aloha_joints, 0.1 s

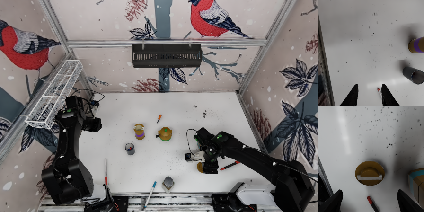R joints 36 75 50 -64 1 -51, 164 -186 77, 0 0 -100, 100 -4 0, 81. L joints 19 84 77 -61 13 26, 325 373 191, 41 -8 -91, -18 -98 1, 34. Camera -119 49 883, 64 0 -77, -1 -100 -1
[0.335, 1.461, 1.351, -1.064, 0.222, 0.456, 0.38, 0.632, 1.315, 0.870, -1.111, 0.013, -0.897, 0.89]

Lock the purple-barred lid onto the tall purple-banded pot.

[0.337, 1.456, 1.347, -1.060, 0.219, 0.453, 0.37, 0.643, 1.359, 0.771, -0.939, 0.016, -0.886, 0.89]
